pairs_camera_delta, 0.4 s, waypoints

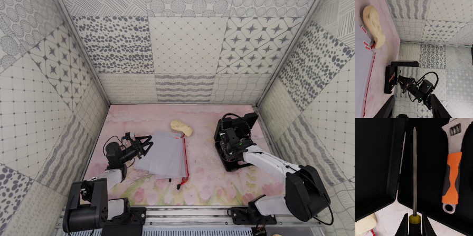R 279 168 884, 14 11 98, 37 91 -16, 16. L -141 118 801, 78 -45 43, -1 -69 -72, 49. Camera 881, 0 -64 -77

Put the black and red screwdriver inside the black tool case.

R: position x=+33 y=+3 z=+13 rotation rx=-5.7 ry=+9.7 rz=-2.6 grip=-16 | L: position x=-15 y=+6 z=+4 rotation rx=-1.7 ry=-2.9 rz=-4.3 grip=+1
